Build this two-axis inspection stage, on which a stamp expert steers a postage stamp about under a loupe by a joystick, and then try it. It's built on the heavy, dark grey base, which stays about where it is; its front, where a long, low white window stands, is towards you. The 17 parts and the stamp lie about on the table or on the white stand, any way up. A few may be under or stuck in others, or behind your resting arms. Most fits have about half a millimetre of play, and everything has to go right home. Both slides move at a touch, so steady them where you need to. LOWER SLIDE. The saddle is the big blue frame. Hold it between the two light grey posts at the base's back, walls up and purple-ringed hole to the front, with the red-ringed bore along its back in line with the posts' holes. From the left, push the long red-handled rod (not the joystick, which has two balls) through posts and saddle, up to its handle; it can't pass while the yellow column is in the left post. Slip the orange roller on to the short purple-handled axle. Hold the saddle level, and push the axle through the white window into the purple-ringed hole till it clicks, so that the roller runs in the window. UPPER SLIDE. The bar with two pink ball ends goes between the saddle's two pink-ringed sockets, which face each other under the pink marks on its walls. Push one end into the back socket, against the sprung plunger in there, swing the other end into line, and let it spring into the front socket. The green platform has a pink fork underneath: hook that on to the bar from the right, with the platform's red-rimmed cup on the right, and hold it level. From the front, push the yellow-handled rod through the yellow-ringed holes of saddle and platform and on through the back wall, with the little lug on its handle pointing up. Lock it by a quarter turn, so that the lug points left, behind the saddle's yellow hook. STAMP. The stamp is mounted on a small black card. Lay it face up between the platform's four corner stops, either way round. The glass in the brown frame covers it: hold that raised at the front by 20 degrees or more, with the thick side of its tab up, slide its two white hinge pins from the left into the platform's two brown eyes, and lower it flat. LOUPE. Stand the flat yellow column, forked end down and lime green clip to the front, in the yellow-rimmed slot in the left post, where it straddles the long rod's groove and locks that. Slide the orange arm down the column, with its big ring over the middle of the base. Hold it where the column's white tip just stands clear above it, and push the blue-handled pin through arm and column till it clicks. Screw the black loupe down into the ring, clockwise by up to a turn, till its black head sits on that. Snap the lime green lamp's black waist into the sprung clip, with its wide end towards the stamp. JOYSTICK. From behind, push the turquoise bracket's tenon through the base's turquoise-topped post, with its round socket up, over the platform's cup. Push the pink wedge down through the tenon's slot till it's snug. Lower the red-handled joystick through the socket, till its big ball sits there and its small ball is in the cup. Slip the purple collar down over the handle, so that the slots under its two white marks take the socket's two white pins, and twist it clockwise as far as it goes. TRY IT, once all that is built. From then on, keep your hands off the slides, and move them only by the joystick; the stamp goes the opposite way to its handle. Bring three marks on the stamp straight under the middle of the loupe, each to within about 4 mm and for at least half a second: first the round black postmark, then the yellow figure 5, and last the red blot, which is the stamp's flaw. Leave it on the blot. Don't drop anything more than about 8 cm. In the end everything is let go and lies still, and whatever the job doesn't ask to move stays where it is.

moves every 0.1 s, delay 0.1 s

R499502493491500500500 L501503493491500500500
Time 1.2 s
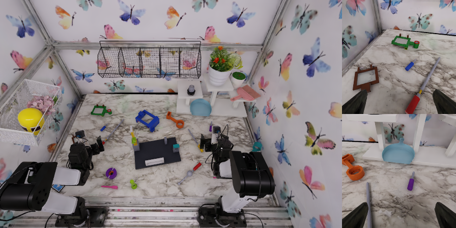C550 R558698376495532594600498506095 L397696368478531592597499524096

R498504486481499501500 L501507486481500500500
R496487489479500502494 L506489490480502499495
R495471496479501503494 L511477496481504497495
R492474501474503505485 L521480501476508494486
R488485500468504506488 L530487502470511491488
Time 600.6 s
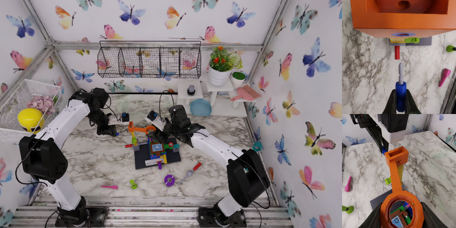C550 R477667361418550528532501595050 L435676362527596500520495402013

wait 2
R501504500500500500490
R502507500499500499490
R503511499498501498490
R504515499497501497490
R504518498496501497490
R505521498496501497490
R504525498496501497490
R504527498496501497490
R503529497496500497490
R503530497496500497490
R503532497495500497490
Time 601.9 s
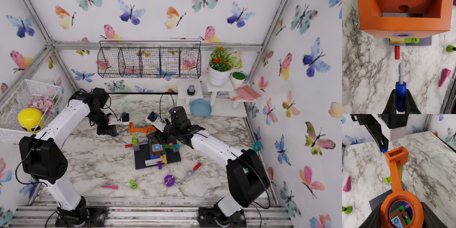C550 R478669361418549528533500595050 L435676362527596500520495402013

R503533497495500496490
R503531497495500496490
R503531498495500496490
R502531498495500497490
R501528499496500498490
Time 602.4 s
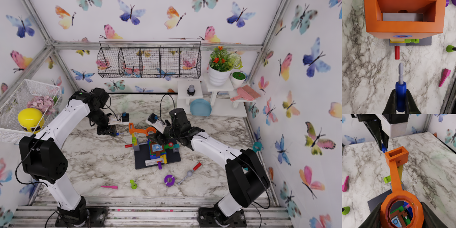C550 R478670361417548529532499595050 L435676362527596500520495402013

R500524500497500499490
R500523501496500498490
R500523501496500497490
R501523501496500497490
R501523501496500497490
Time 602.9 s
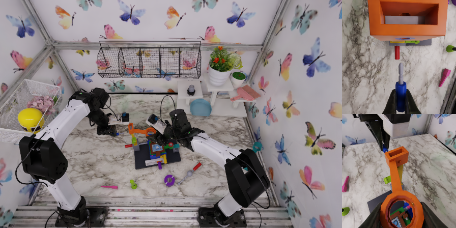C550 R477671361416546529532498595050 L435676362527596500520495402013

R501523501496500497490
R501523501496500497490
R501522500496501497490
R501521499496501497490
R502521500496501496490
R502521500496501496490
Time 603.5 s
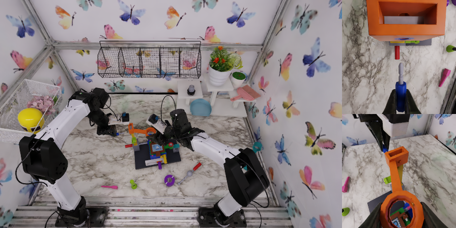C550 R477671361415545528531499595050 L435676362527596500520495402013

R502521500496501496490
R503523498494501494490
R504524496493502492490
R506525494491502489490
R508526493489502487490
R508529492489502487490
R508532492489502488490
R507530492491501491490
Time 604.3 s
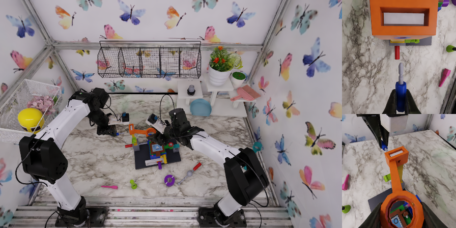C550 R478672361418550527532500595050 L435676362527596500520495402013

R507528493492502492490
R507529493492502492490
R507531493493502493490
R508531493492501493490
R508530493492501493490
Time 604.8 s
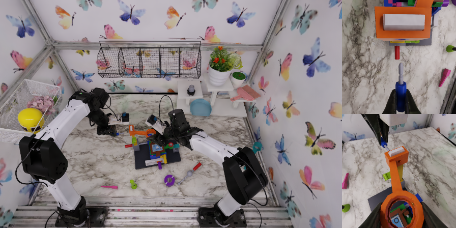C550 R477674361418551527532500595050 L435676362527596500520495402013

R508528493492501492490
R507527492492501493490
R507526491492501493490
R508526492492501493490
R508525492492501493490
R508524492492501493490
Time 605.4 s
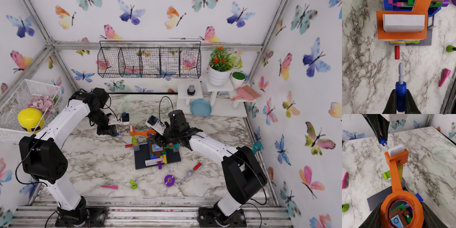C550 R477675361418551527532500595050 L435676362527596500520495402013

R507522493493501493490
R507518494494501494490
R505512495495501496490
R505507494496501497490
R504506494496501498490
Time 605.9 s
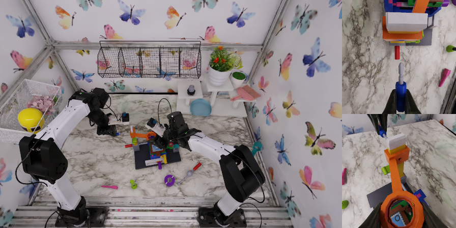C550 R478679360420555526532501595050 L435676362527596500520495402013

R505505495496501498490
R505505495496500498490
R504504495496500499490
R504504495496500499490
R502502497497500499490
R500499499499500500490
R498496501501499500490
R497494503502499501490
R497491503
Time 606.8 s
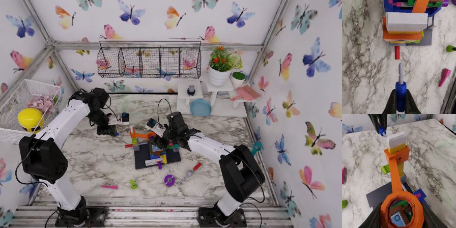C550 R478680360421555526532500595050 L435676362527596500520495402013

R498488502501499501490
R498486502
R498485502501500501490
R498485502
R498486502
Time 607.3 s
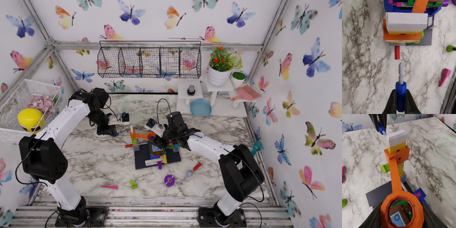C550 R478680360422557526532500595050 L435676362527596500520495402013

R498486502
R498486502
R498486502
R498486502
R498486502
R498486502
R498486502
R498486502
R498486502
R498486502
R498486502
R497483502502499503490
R495481503503499504490
R494479504504498505490
R492476504505498506490
R491475505506498507490
R489472505507497508490
R490473505507497508490
R490473505507498507490
R491473506507498507490
R491473506507498507490
R491473506506498507490
R491473506506498507490
R491474506507498507490
R492475506507498507490
R492475506507498507490
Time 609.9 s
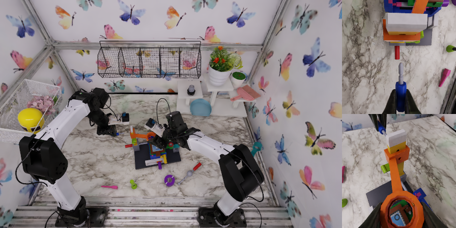C550 R478680360422557526532500595050 L435676362527596500520495402013

R492475506507498507490
R492476506506498507490
R494481504506499506490
R495484504505499505490
R495484504505499505490
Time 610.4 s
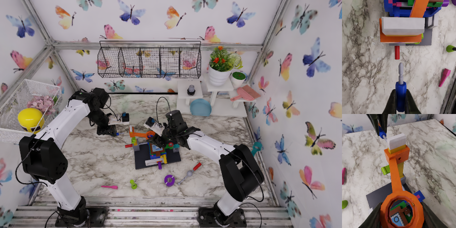C550 R477678361421556526531500595050 L435676362527596500520495402013

R495484504505499505490
R495485503505499505490
R495485503505499505490
R496487503504499504490
R498488502503500503490
R499490501502500502490
R500492500501500501490
R500492500
R500492500
R500492500
R500493500
R500493500
R500493500
R500493500
R500494500
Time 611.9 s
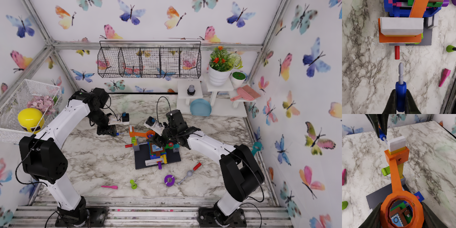C550 R477677361421555526531500595050 L435676362527596500520495402013

R500495500
R500497500
hold
hold
hold
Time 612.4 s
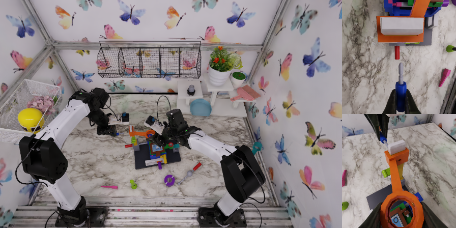C550 R477676361420554527531499595050 L435676362527596500520495402013

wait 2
R500501500 L504500501500500498490
R500501500 L507499502
R499500500 L509499503501500496490
L511499504501500495490
L513499505501500495490
L514500504501500495490
L512500504500500496490
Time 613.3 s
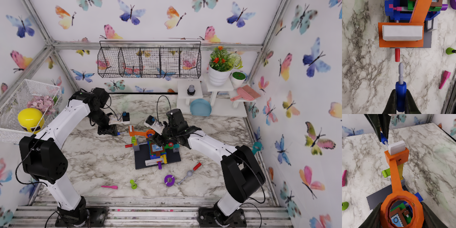C550 R477675361420554527531499595050 L436676363529596501520495402013

L510500504500500497490
L507501503
L506500503
L506499503
L506499503
L505499503
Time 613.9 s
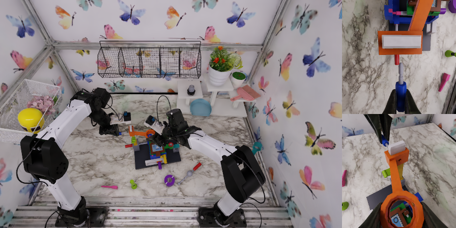C550 R477675361420554527531499595050 L438676363531595500519494402013

L503499503
L502499502
hold
hold
hold
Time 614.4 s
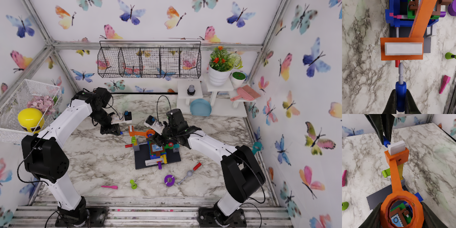C550 R477675361420554527531499595050 L439676364533594501519494402013

hold
L499499500
L499498500500500499490
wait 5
R498500499500499500490 L501500499
R497499498 L503500499
R496499497500498501490 L505500500
R495498496500497502490 L505500500
R494498495500496502490 L507500500
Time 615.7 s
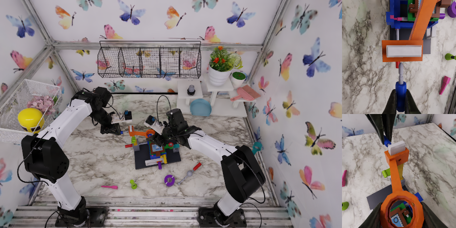C550 R477675361420554527531499595050 L440675364534594501519495402013

R493497494500496502490 L508501500
R492497493500495503490 L509501501
R491496492500494503490 L511501502
R490495491500494503490 L512500502
R489495489500493504490 L512500502
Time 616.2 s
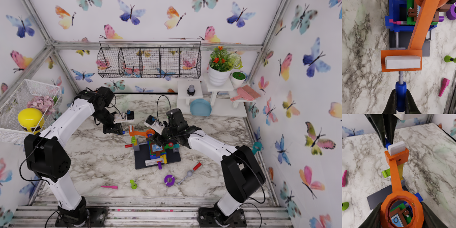C550 R477675361420554526531500595050 L443676364534594501519494402013

R488495488501493504490 L512500502
R487494487501492504490 L515500503
R486493486501491505490 L519499504501501497490
R485493485501491505490 L522497504502502495490
R484492484501490505490 L525496506504503492490
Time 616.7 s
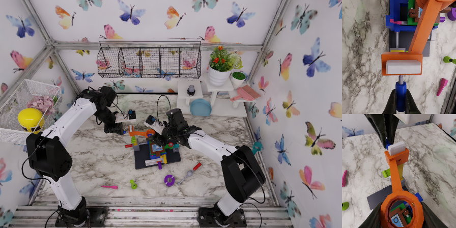C550 R477675361420554526531500595050 L443675364531595500521493402013

R483491483501489506490 L529495507505504490490
R482491482501489506490 L533494508506505488490
R481490481501488506490 L536492509506506487490
R480490480501487507490 L540491510507507485490
R479489479501487507490 L543489511508507483490
R479489479501487507490 L543489511508507483490
R479489479501487507490 L542489511508507483490
R479489479501487507490 L542489511508507483490
R479489479501487507490 L542489511508507483490
R482490483501489506490 L538490511507506485490
R485492486501491505490 L533492510506505486490
R488494489501492504490 L530493509506505488490
R490495491501494503490 L526494508505504489490
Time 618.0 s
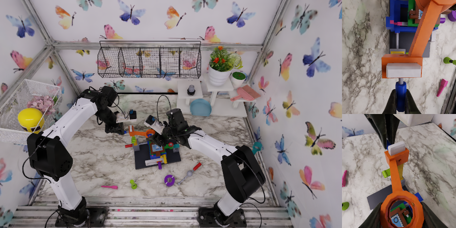C550 R477675361420554526531500595050 L444675365531595500521493402013

R492497493501495503490 L522495507504503491490
R494498495500496502490 L520496506503503492490
R495499496500497502490 L518497505503503493490
R497500498500498501490 L516497505503502494490
R499501500500500500490 L513498504502502495490
R500502502 L511499504502501495490
R500502501 L512499504502501495490
R500502501 L512499503502502495490
R500502501 L512499504502502495490
R500502501 L512499503502502495490
R500502501 L512499503502501496490
L512499503502501496490
L511499503502502496490
L511499503502502496490
L511499503502502496490
L510499503502501496490
L510499503501501496490
L509499503501501496490
R496500498500499501490 L512499504501503494490
R493499495501497501490 L514498504502505492490
R492498493501496502490 L518496504502505491490
R489496491501494503490 L523495505503506489490
R487495489501493504490 L526494506503506488490
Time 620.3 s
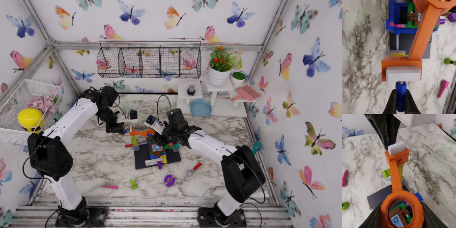C550 R477675361420554526531500595050 L445675365531595501520494402013

R485493486501491504490 L529492507504506486490
R483492484501490505490 L532491507504506485490
R481490482501489506490 L535489508505507484490
R479489480501487507490 L538488509506507482490
R477488478501486508490 L541487510506508481490
R477488478501486508490 L541487510506508481490
R477488478501486507490 L540487510506508481490
R477488478502486507490 L540486510507508481490
R477488478502486507490 L539486510507508482490
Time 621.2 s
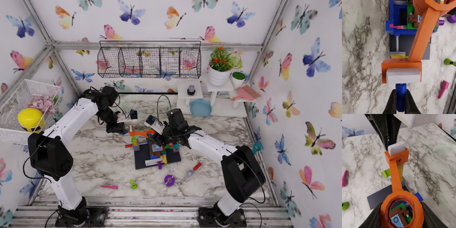C550 R477675361420554526531500595050 L445676365532595500519494402013

R481490482501488506490 L535488509506507483490
R484492485501490505490 L530489509505506485490
R487493488501492504490 L527491508504505487490
R489495491501494503490 L524492507504504488490
R489495491501494504490 L524492507504504488490
R491496493501495503490 L521493506503504489490
R493498495501496502490 L519495505503504490490
R494499496501497502490 L517495505502503491490
R496500498501498501490 L515496504502503492490
R498501500500499500490 L513497503501503493490
R500502502500501500490 L511498503501502494490
R500502501 L511498503501502494490
R500502501 L511498503501502494490
R499502501 L511498503501502494490
R499502501 L511498503501502494490
R500502501 L511498503501502494490
R500502501 L511498503501502494490
R500502501 L511498503501502494490
R500502501 L511498503501502494490
R500502501 L506498502501503495490
R500502501 L502498501501503495490
R500502501 L497499500501503495490
L493499499501502496490
R500502501 L489499498501502497490
L485499496
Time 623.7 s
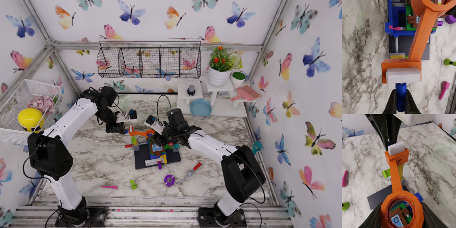C550 R477675361420554526531500595050 L445676365535593500517493402013

R500502501 L486498496
R500502501 L483498495
L480498494500500503490
L479498493500500504490
L477498492500499504490
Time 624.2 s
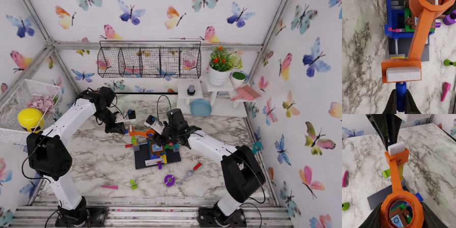C550 R477675361420554526531500595050 L445676365539592499515493401013

L474498491500499505490
L471498491500498506490
L472497492500498506490
L472497492500498507490
L472497492500498508490
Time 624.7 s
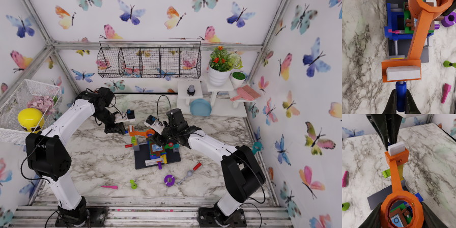C550 R477675361420554526531500595050 L445676365542591499515492401013

L472497492500498509490
L472498492500498509490
L472498492500498509490
L472498492500498509490
L472498492500498509490
